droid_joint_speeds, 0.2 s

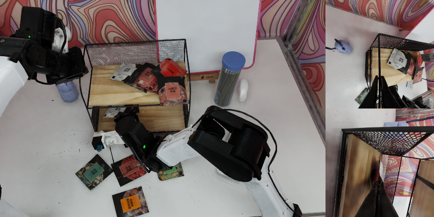R joints 57 125 64 37 30 -78, 368 102 53, 86 38 -35, 32 15 94, 4. L joints -13 91 91 -53 12 -21, 399 183 241, 52 -32 -79, -1 -93 37, 4. Camera -120 -1 790, 57 -3 -82, -6 -100 -1

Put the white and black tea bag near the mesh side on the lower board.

[0.02, -0.05, -0.05, -0.03, 0.03, 0.02, 1.00, 0.00, 0.00, 0.00, 0.00, 0.00, 0.00, 1.00]
